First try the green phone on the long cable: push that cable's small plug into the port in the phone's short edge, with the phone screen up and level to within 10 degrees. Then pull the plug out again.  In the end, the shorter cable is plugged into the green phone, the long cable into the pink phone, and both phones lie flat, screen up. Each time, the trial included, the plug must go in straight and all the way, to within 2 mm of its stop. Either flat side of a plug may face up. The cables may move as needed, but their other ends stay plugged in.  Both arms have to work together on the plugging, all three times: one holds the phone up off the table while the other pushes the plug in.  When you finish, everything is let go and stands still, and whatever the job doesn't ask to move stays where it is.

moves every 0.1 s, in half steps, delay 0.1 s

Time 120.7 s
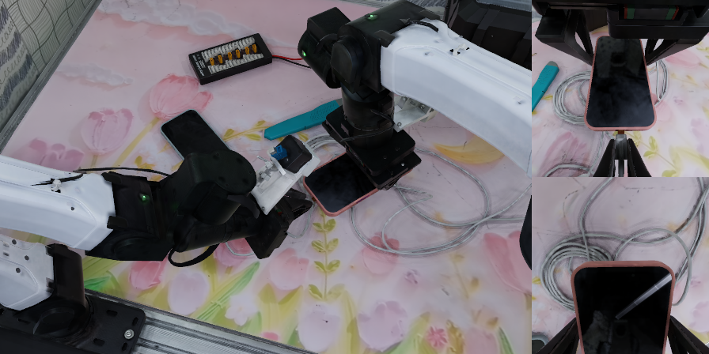C558 R535655344517598509554498416073 L512653331575550543552496415009

R435494480493496529490 L540414526510494468492
R434496478491496529490 L540414525510496468492
R434496478491496529490 L540414525510496468492
R434494478491496529490 L540414525510496468492
R434494478491496529490 L540414525510496468492
R434494478491496529490 L540414525520496474492
R435494480491494529490 L540414525530498482492
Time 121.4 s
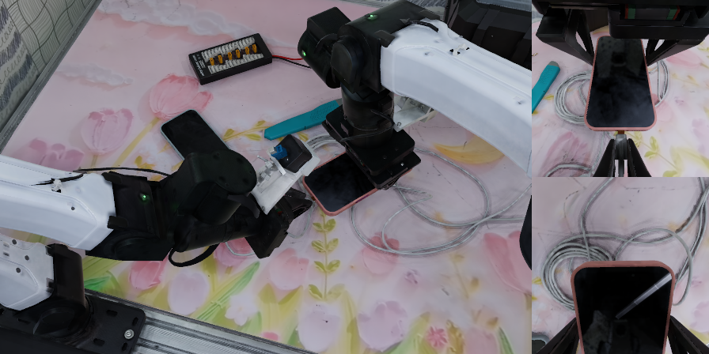C558 R535655344517598509554498416073 L512653331575551543552496415009

R435494480491494529490 L540414525530498480492
R434494478491494529490 L540414525523496477492
R434494478491494529490 L539414523517496473492
R437494480493494529490 L539416523515496471492
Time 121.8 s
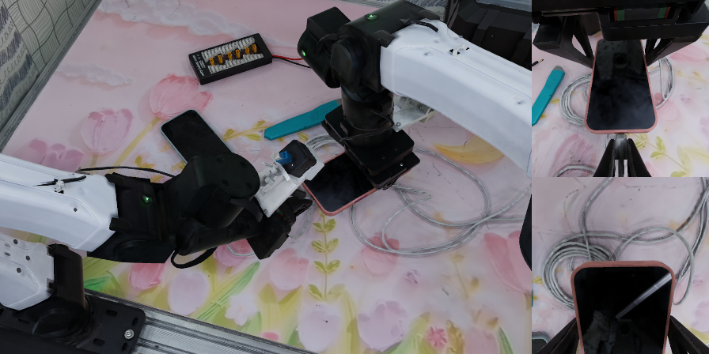C558 R535655345517598509553499415073 L512653331573550546552504414009

R438494477491494527490 L541416520503496464492
R438494477491494527490 L541416520492496456492
R440494477491494527490 L540416518483496451492
R438494477491494527490 L540414518478496448492
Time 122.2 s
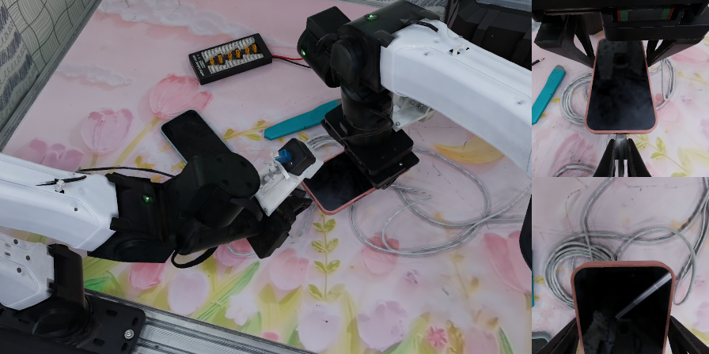C558 R535655345516598509553499415073 L512653332573550546553501415009

R440494477492494525490 L538416517483498453492
R440494477491494527490 L538416517492498456492
R440494477491494527490 L537416515497498459492
R440494477491494527490 L535416515502498462492
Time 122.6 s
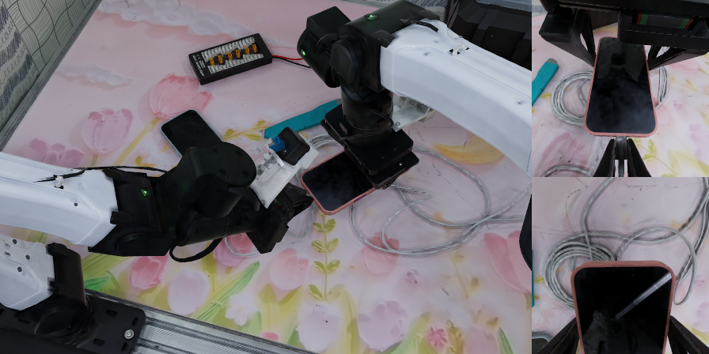C558 R535655345516598509553499415073 L512653332575550542554489416009

R440494477491494527490 L536416517517498473492
R438494477491494527490 L536416517532498481492
R438494477491494527490 L536416517530500480492
R438494477491494527490 L534416520525498477492
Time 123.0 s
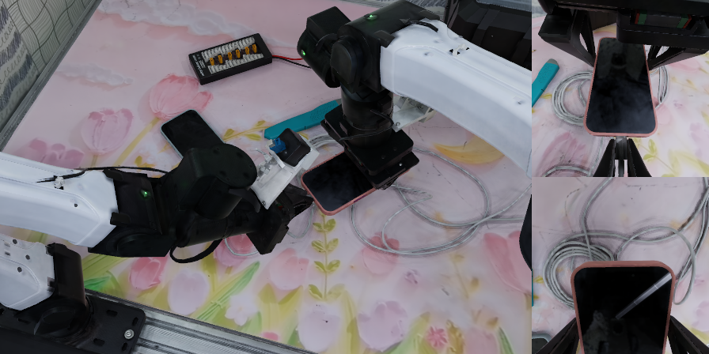C558 R535655345516598509553499415073 L512653332575550543553493416009

R440494479493494527490 L536416519515498471492
R440494479493494527490 L536416519510498468492
R441494481493494527490 L536416519508498467492
R440494479493494527490 L536416519508498467492
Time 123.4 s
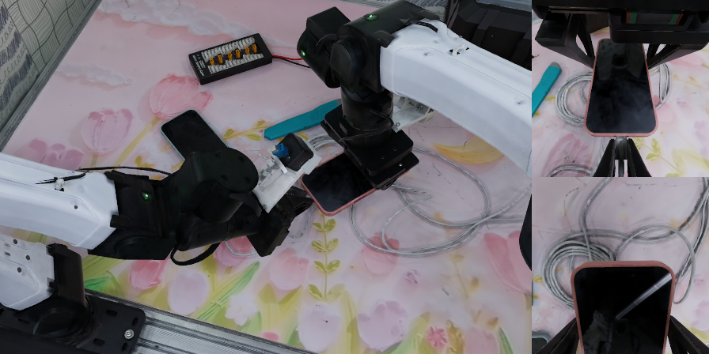C558 R535655344516598509554499416073 L512653332574550544553496415009

R440494479493494527490 L538416519508498469492
R440494479493494527490 L538416519510498468492
R440494479493494527490 L536416519510498468492
R440494479493494527490 L536416519508498469492
R440494479493494527490 L536416519508498469492
R440494479493494527490 L536416519508498469492
R456492483493494520490 L530430513507500473492
R468492488494494516490 L525442508504502478492
R477490490495494514490 L522450504503502481492
R477490490495494514490 L522450504503502481492
R485490492495494512490 L517458502504502484492
R492488494496496509490 L515464500503504487492
R497488495496496507490 L512468499501504489492
R503488497497496505490 L512474497501504489492
R508486498499496502490 L509478495500504492492
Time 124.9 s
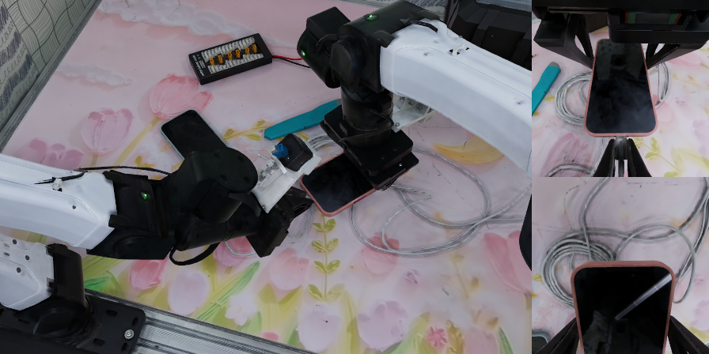C558 R534655344515598508554499416073 L512653331575551543552496415009

R515486500498498501490 L507484494500504494492
R517486502 L507486494501504496492
R517486502 L505486497501504496492
R515486502 L506486498501504496492
